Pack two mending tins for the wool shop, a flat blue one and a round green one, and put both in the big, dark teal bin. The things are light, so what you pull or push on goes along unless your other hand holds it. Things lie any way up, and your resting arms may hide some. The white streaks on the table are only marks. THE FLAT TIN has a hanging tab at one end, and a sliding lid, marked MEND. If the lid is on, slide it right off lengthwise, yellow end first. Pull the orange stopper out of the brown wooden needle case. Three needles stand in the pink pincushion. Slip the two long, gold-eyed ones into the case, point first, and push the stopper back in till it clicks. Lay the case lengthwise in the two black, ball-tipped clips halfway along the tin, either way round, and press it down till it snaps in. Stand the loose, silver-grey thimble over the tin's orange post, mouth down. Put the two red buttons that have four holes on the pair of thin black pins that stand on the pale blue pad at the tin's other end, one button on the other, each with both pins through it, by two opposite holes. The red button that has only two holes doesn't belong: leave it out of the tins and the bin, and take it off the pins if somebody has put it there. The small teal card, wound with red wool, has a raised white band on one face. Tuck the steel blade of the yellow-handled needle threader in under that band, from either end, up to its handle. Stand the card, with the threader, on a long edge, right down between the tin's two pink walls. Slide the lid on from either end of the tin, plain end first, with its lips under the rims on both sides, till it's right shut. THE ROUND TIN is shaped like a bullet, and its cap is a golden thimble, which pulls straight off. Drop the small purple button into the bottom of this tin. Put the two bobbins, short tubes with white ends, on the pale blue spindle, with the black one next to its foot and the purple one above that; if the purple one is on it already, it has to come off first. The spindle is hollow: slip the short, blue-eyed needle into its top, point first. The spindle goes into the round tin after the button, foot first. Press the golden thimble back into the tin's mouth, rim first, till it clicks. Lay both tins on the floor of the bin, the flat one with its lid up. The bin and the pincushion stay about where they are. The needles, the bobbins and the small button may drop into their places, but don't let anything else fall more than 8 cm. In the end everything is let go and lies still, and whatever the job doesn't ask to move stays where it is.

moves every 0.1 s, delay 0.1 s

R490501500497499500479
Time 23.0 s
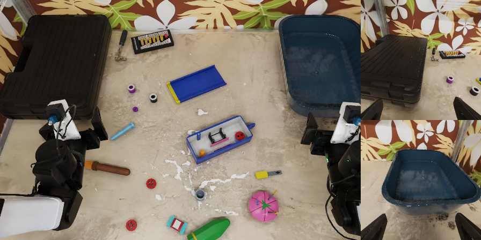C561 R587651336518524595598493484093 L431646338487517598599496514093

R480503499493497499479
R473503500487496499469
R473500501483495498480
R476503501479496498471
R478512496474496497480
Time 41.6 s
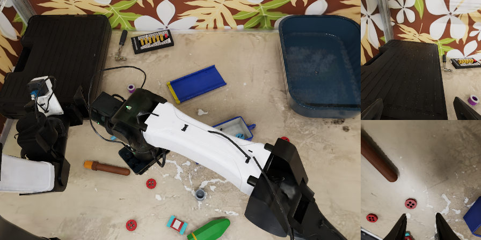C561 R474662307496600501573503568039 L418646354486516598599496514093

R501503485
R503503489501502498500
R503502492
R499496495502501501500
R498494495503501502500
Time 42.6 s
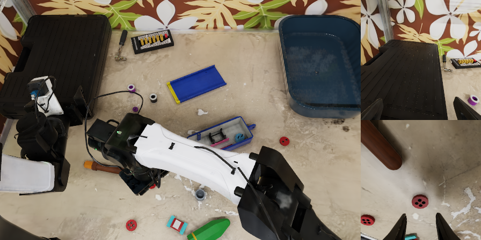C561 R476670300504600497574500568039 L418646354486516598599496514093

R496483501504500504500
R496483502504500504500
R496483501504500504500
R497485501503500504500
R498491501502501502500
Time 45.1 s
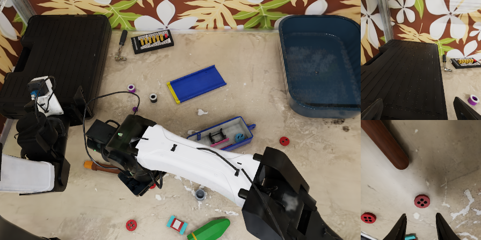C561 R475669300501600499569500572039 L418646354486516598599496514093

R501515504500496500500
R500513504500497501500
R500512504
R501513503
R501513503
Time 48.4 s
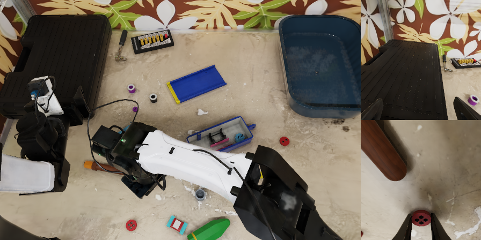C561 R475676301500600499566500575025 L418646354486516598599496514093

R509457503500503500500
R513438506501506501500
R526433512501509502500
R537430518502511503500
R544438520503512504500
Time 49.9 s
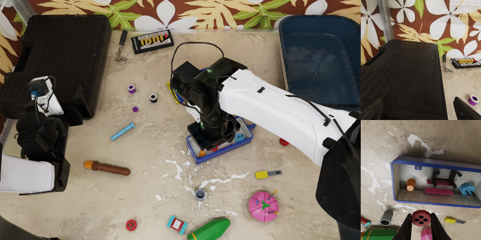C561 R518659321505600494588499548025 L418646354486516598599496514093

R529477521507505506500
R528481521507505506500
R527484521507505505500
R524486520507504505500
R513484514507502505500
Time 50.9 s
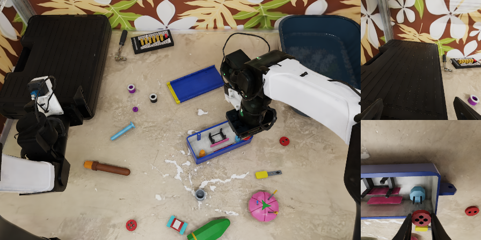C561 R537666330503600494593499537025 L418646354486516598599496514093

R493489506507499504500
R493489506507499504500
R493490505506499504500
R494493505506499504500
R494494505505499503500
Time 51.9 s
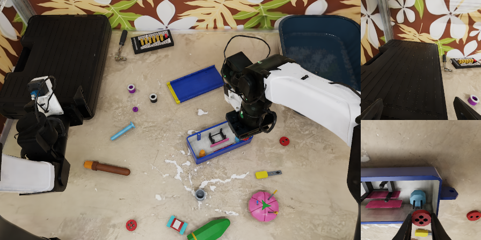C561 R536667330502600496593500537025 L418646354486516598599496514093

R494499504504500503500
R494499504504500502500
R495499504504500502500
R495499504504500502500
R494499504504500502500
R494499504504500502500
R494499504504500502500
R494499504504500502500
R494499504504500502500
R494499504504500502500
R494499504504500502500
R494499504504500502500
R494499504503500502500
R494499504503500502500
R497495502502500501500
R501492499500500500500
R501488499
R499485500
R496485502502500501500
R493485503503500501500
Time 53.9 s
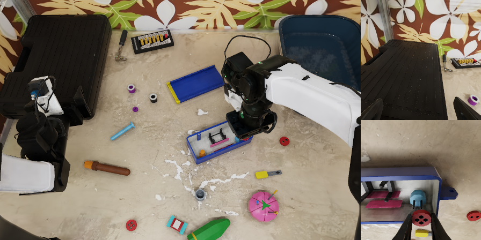C561 R537667330502600496593500537025 L418646354486516598599496514093

R490485505504500502500
R490485505504500502500
R491485506504500502500
R492486505504500502500
R492486505504500502500
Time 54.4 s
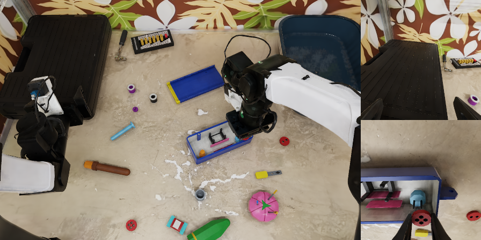C561 R536666330501600497593500537025 L418646354486516598599496515093

R492486504504500502500
R492486504504500502500
R493487504503500502500
R496489503503500502500
R499491501
R500494498
R501494498
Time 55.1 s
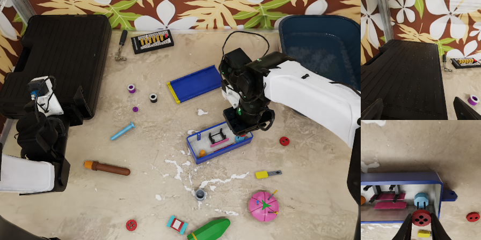C561 R534665332500600499593500537025 L418646354486516598599496514093

R501494498
R501497498
R501500498
R501503497
R501503497
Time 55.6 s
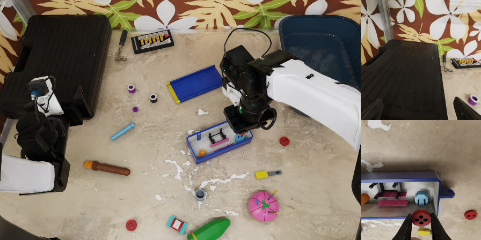C561 R534663332499600501593500537025 L418646354486516598599496515093

R501503498
R501503498
R501502499
R501502499
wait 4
R500504500
R500507500
R499506501
R498506503
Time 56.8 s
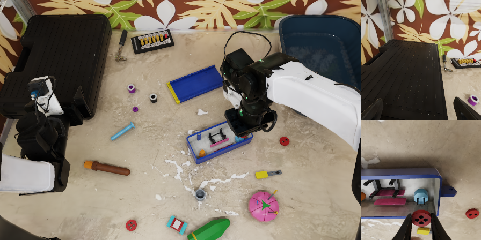C561 R535664330500600499593500537025 L418646354486516598599496515093

R497507504
R498508504
R498508504
R497506504
R497506504
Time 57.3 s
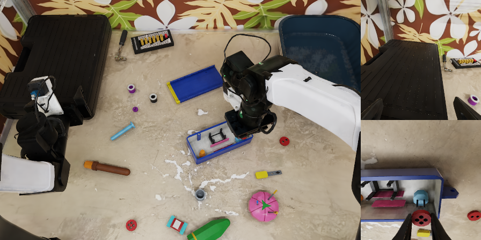C561 R535666330500600500593500537025 L418646354486516598599496515093

R498506504
R498507504
R498506503
R498506503
R498505503
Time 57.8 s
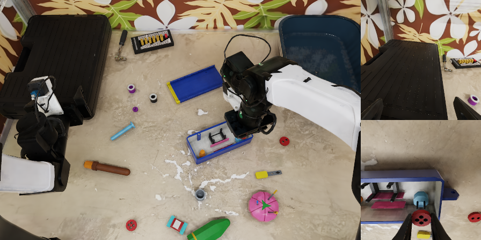C561 R535666330500600500593500537025 L418646354486516598599496515093

R498505503
R499505502
R499505502
R500505501
R500504500
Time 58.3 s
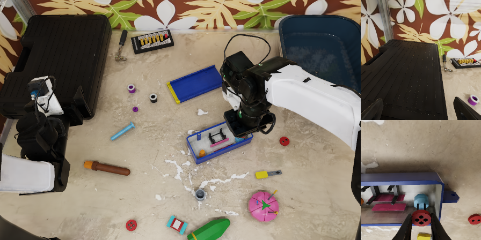C561 R535667331499600501593500537025 L418646354486516598599496515093

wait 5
R500501500
hold
hold
R500502500
R500503500
R500503499
R500504499
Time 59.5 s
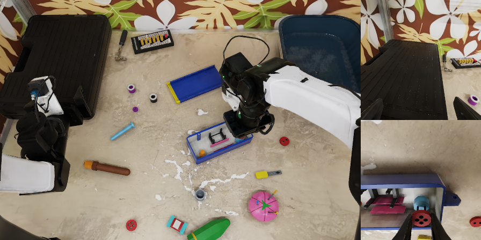C561 R534668331499600501593500537025 L418646354486516598599496515093

R500503499
R500503500
R500503500
R500503499
R500506499
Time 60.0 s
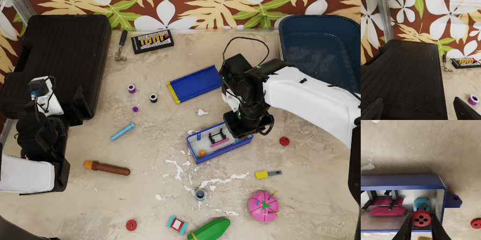C561 R534669331499600501593500537025 L418646354486516598599496515093

R500508499
R500506500
R500504500
hold
hold
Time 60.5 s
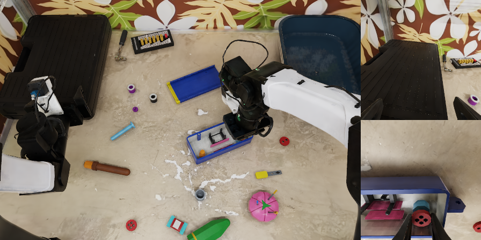C561 R534670331499600501593500537025 L418646354486516598599496515093

hold
hold
R500501499500500500514 L487496500
R500500500500500500505 L473493499
L461488500
L461482502
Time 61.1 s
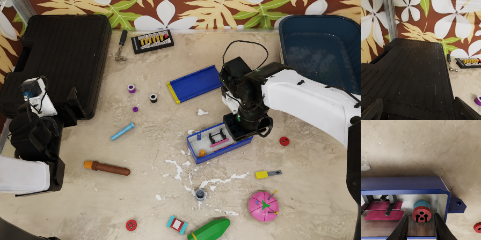C561 R535671331500600500593500537030 L406646353482518597598494519093

L466478503501505502500
L481481503501506502500
R500490500 L482483502500506502500
R500480500 L479484502500506502500
R500469500 L484485502500505503500
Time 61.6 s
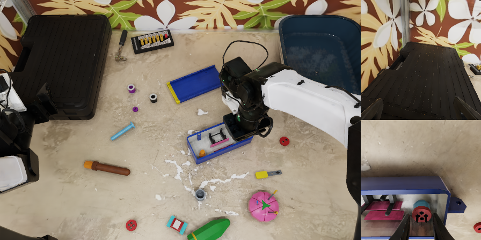C561 R535670331500600500593500537030 L395642354483518597598493518093

R499459501 L492487502501504503500
R489463491501502500500 L505492502501505502500
R479469479500503500500 L508492503501505502500
R478475475500503500500 L506491502501504503500
R474479474501506501509 L505491502501503503500
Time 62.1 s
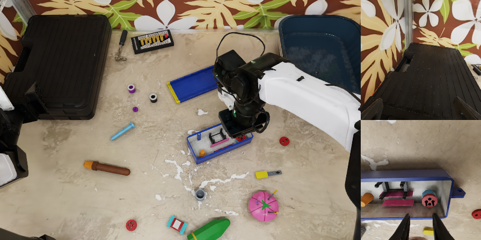C561 R528664326502600497593500538032 L391641354485519597598494517093

R473480476502509502509 L503490502502502503500
R470481475503511502505 L502490502502501502500
R468482473503511502500 L501494502
R467483473503512502500 L501497501
R469484474503513502500
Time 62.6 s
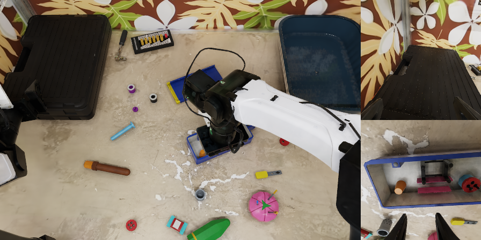C561 R515663314502600497595499530038 L392639354485517597599495516093

R468485475503514503500
R468487475502514502500
R467489476502513502500
R467491476501513501500
R468497474500513500500
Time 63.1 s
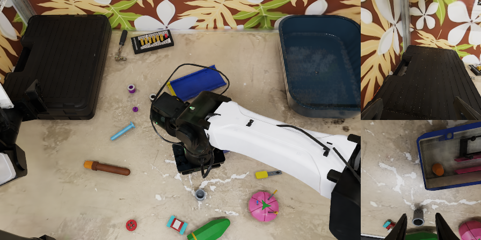C561 R500660303499600500598501520038 L392639354486517597599495515093

R470499473499513499500
R470499473499513499500
R469498473500513500500
R470497474500513500500
R470498473499513499500
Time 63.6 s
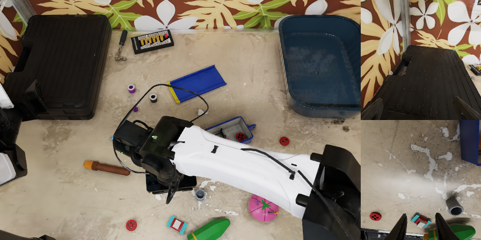C561 R487662293499600500600501510038 L392639354486517597599495515093

R470498473499513499500
R471499473499513498500
R474499472499512498500
R477499475499511498500
R483499479499510498500
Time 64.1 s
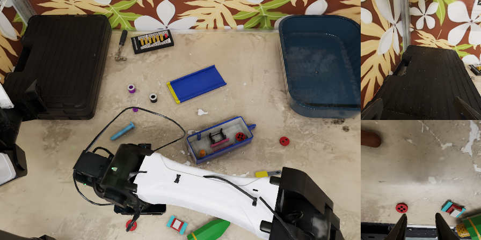C561 R473663282498600500600502499038 L392639354486517597599495515093

R487498484499509498500
R491498488499507497500
R496497493499505497500
R498500493499504497500
R501502493499503497500
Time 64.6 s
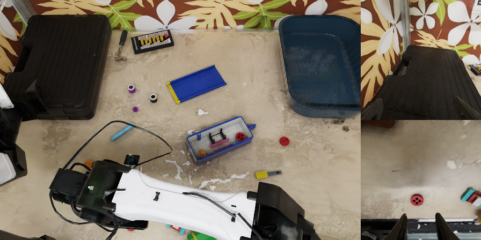C561 R467663277499600499600501492038 L392639354486517597599495515093

R499503493499502498500
R497503493
R496502494
R495502494500502499500
R497501495
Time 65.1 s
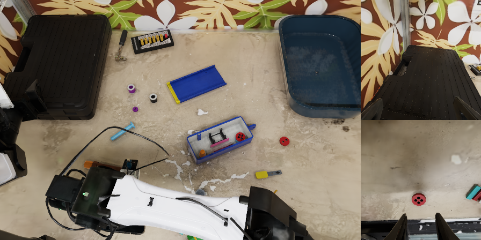C561 R465665276499600499600501491038 L392639354486517597599495515093

R499500496
R501499498
R502498499
R502497499
R502498499
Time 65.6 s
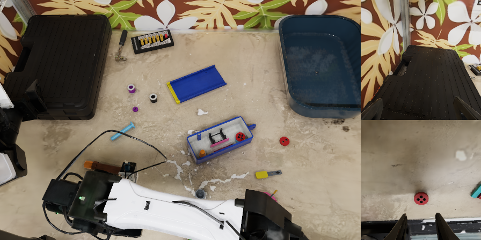C561 R464666275500600499599500490038 L392639354486517597599495515093

R502499500
hold
hold
hold
hold
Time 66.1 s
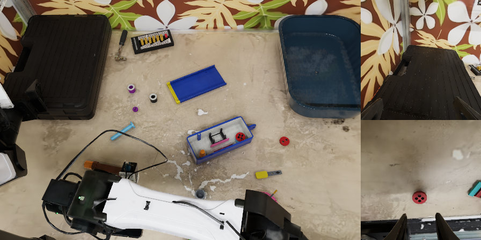C561 R465666275501600499599499490038 L392639354486517597599495515093

hold
R499508500
R498515501
R498518501
R498520501
R497519501
R497517501501500502500
R498514501
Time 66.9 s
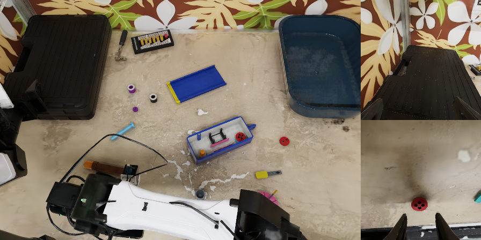C561 R465671274501600499599499490038 L392639354486517597599495515093

R498512501
R496508502
R496508502
R498509501
R498506501
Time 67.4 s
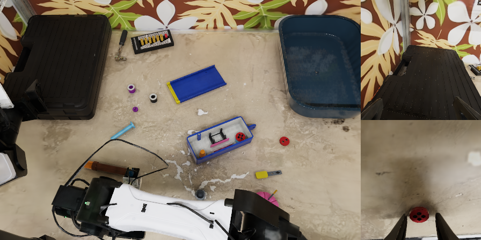C561 R465676274501600499599499490038 L392639354486517597599495515093

R498503501
R498502501
R498502501
R498502501
R498502501
R498502501501500501482
R498502501501500501482
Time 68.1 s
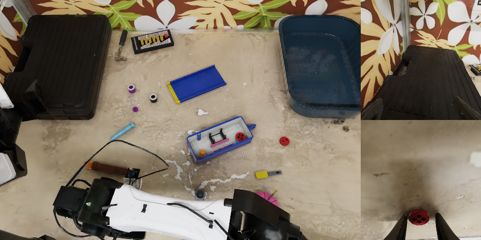C561 R464676274500600499599500490028 L392639354486517597599495515093

R501502501500500500490
R501502501
R501502501
R501502501
R501501501500500499506
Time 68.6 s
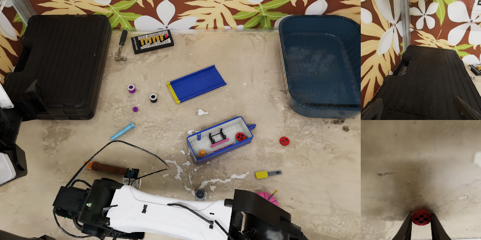C561 R464676274499600499599501490025 L392639354486517597599495515093

R501502501
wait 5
R501488500
R501474500
R512463510500499500500
R524454520
R536459526500495500500
R539458532500493502500
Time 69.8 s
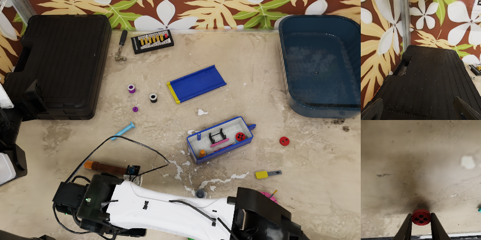C561 R469672278503600498599496490025 L392639354486517597599495515093

R536462532501491504500
R531467529501489505500
R529473527501488506500
R528474528501487506500
R528474529502487507500
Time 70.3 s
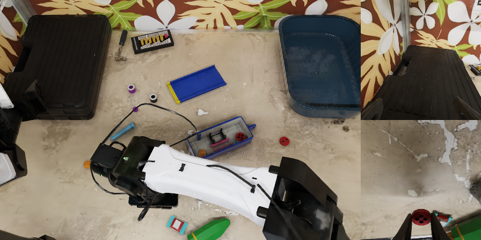C561 R486667290506600496600494498025 L392639354486517597599495515093

R527473530502487507500
R527473529502487507500
R527474529502487507500
R529476529502487506500
R529476528502487506500
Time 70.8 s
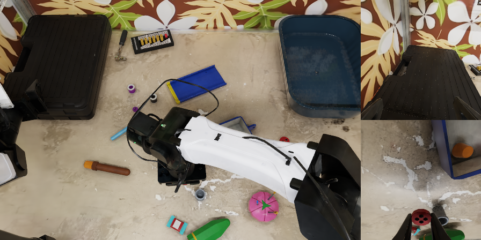C561 R501665303505600495599495510025 L392639354486517597599495515093

R529476528503487506500
R530476528503487506500
R530476528503487506500
R530477529503487505500
R530478529503486505500
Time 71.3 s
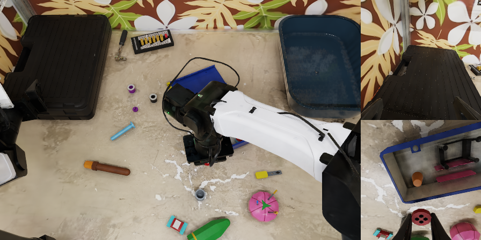C561 R515663315504600495598497520025 L392639354486517597599495515093

R531479528503486505500
R532478527503486504500
R532478527503486504500
R530478526503486504500
R520478517504489504500
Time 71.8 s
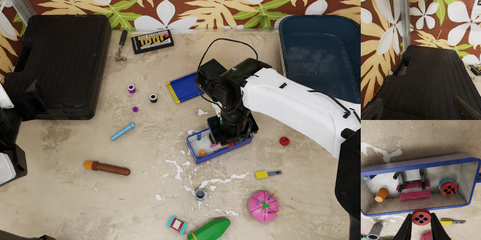C561 R528663325504600495596498529025 L392639354486517597599495515093

R516481515504490504500
R513484514504492504500
R511485514504493504500
R507491511504495504500
R502495508504496504500
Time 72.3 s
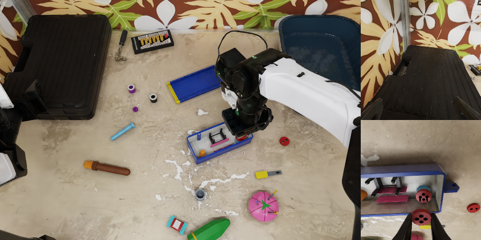C561 R536664330504600495593498536025 L392639354486517597599495515093

R497496504503497504500
R497497502503497503500
R496498501502498503500
R497500501502498503500
R497499501502499503500
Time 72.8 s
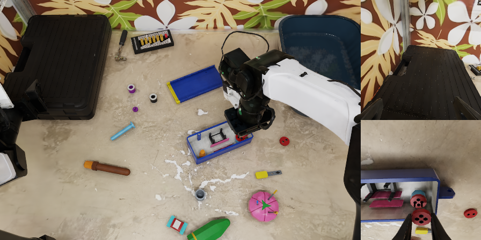C561 R536666331503600497593498537025 L392639354486517597599495515093

R496499501502499503500
R496498501502499503500
R497497501502499503500
R497497501501499503500
R497496500501499503500
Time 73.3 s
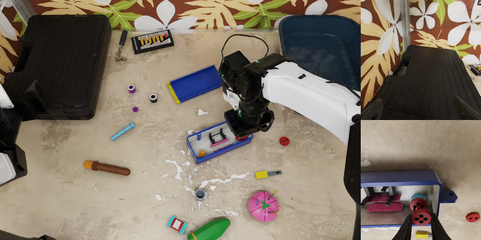C561 R536667331503600497593498537025 L392639354486517597599495515093

R496496500501499502500
R497496500
R497495500
R498495500
R497494500
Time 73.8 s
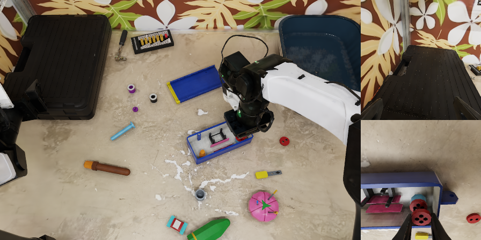C561 R536668331503600497593498537025 L392639354486517597599495515093

R498494500
R498494500
R498494500
R498495500
R498495501
R499495501
R499495501
R499495501
R499496500
R499498500
hold
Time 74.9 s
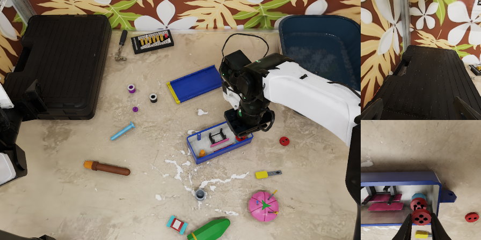C561 R536666331502600499593499538025 L392639354486517597599495515093

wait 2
R499501499
R499502498
R498502498
R498503497
R498503497
R498503497
R498502498
R498502498
R498502498
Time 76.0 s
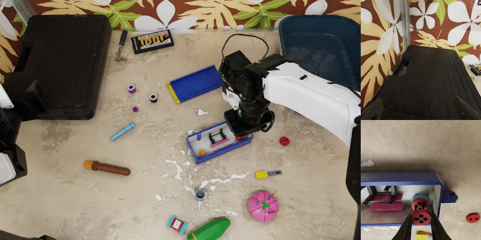C561 R535667331502600498592499538025 L392639354486517597599495515093

R499502499
hold
hold
hold
R501502499
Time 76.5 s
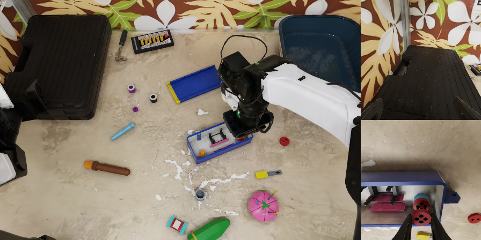C561 R535667331502600498592499538025 L392639354486517597599495515093

R501502499
R501503499
R500502500
R500502501
R500502501
